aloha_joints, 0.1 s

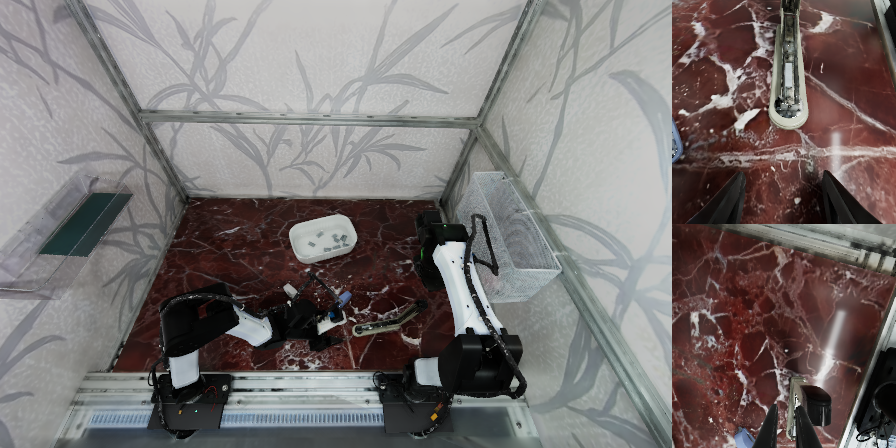R joints -1 79 77 -84 15 75, 230 -350 201, 6 -25 -97, -97 -24 1, 11. L joints -62 109 35 37 14 8, 155 -90 14, 13 -80 -59, -98 -20 4, 56. Camera -130 -64 901, 63 -2 -78, -1 -100 3
[-1.085, 1.908, 0.619, 0.642, 0.239, 0.138, 0.60, -0.015, 1.380, 1.339, -1.471, 0.263, 1.304, 0.12]

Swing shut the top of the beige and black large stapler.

[-1.091, 1.893, 0.623, 0.719, 0.253, 0.156, 0.60, -0.078, 1.309, 1.301, -1.472, 0.380, 1.296, 0.11]
